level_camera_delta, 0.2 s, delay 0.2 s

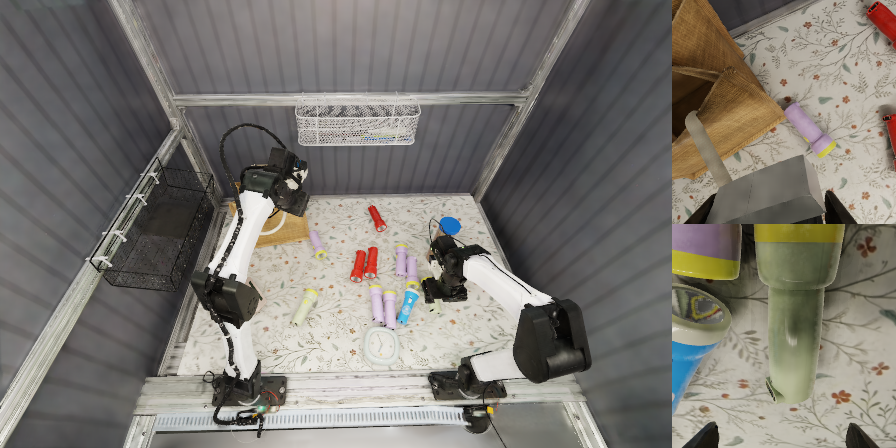R 311 821 351, 0 100 -2, 100 0 7, 66. L -132 614 570, 11 84 53, 93 10 -36, 56. Camera 903, -1 78 62, 100 1 0

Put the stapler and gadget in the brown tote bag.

R500500500500500500499 L455471546520483493458
